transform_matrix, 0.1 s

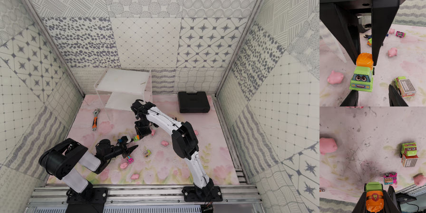R 294 41 116, -14 28 -95, -87 -49 -2, 25. L 259 77 87, 52 -82 -25, -85 -52 -8, 46. Camera -119 -69 903, 63 -1 -77, -1 -100 1
right matrix: 0.472 -0.870 -0.142 0.294 -0.823 -0.493 0.282 0.041 -0.315 -0.016 -0.949 0.116; gripper: 0.025
left matrix: 0.065 -0.853 0.518 0.259 -0.249 -0.517 -0.819 0.077 0.966 -0.076 -0.245 0.087; gripper: 0.046

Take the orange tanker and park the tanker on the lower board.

right matrix: 0.474 -0.866 -0.160 0.293 -0.838 -0.499 0.222 0.029 -0.272 0.029 -0.962 0.111; gripper: 0.019
left matrix: 0.097 -0.846 0.525 0.259 -0.262 -0.530 -0.806 0.080 0.960 -0.059 -0.273 0.079
